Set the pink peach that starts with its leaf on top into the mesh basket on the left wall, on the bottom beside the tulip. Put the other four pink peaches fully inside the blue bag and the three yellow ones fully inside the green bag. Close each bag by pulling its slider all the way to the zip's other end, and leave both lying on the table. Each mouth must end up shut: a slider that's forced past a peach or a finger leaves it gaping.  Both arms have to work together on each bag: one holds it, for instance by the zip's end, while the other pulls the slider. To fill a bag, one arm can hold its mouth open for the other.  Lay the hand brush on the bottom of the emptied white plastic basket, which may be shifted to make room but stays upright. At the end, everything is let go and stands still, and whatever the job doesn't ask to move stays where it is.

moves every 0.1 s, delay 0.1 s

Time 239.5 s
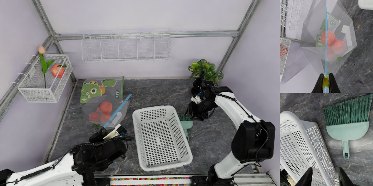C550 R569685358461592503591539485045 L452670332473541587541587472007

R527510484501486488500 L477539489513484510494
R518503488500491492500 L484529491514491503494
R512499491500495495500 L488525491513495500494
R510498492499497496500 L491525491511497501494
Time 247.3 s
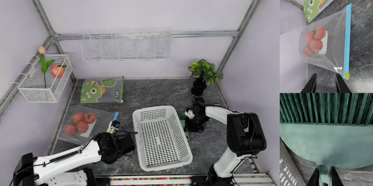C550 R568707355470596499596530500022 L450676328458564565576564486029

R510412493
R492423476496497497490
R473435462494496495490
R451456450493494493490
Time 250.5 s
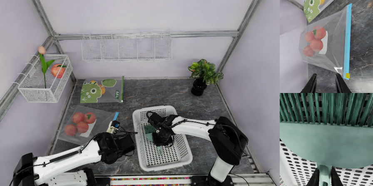C550 R524711332485599497598515516021 L449675328458563565575564486029

R501500498
hold
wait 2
R500500499499500500523
R500500499499500500523
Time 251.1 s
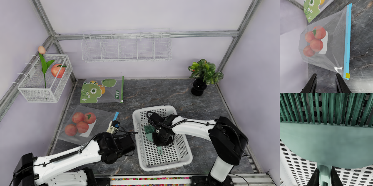C550 R525711332487599497598514516024 L449675328458563565575564486029

R498500500500500501517
R494498503502500503500
R493498504502500504500
R493498504502500504500
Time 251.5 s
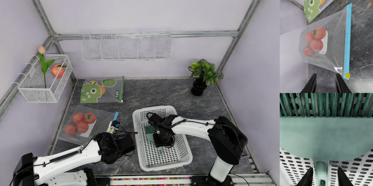C550 R526712331489599495598511515043 L449675328458563565575564486029

R494487503502500504500
R495477502501500503500
R497460501
R497446501502500503500
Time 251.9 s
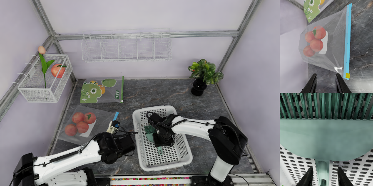C550 R525709332488599496598512515043 L449675328458563565575564486029

R503433496
R509429490
R514433485
R517438483497500497500
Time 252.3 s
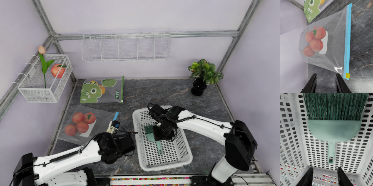C550 R523688333483599500597517516043 L449675328458563565575564486029

R518452483496500496500
R517462485497500496500
R514478487497500497500
R511486490
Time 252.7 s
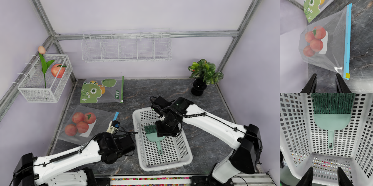C550 R526677330484599498598516515043 L449675328458563565575564486029

R507491493
R504491496
R502491498
R502491498
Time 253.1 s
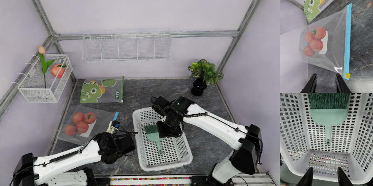C550 R528676329487599495598513515043 L449675328458563565575564486029

R501492499
R501494499
R500497500
hold
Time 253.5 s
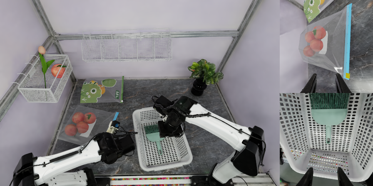C550 R528674328486599496598515515043 L449675328458563565575564486029

hold
hold
hold
hold
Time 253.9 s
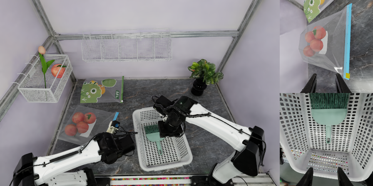C550 R528674328486599496598515515043 L449675328458563565575564486029

hold
hold
hold
hold
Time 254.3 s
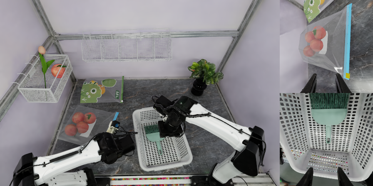C550 R528674328486599496598515515043 L449675328458563565575564486029

hold
hold
hold
hold
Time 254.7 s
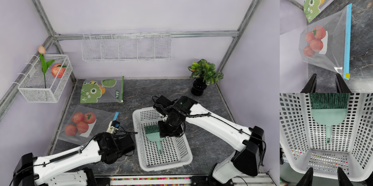C550 R528674328486599496598515515043 L449675328458563565575564486029

done
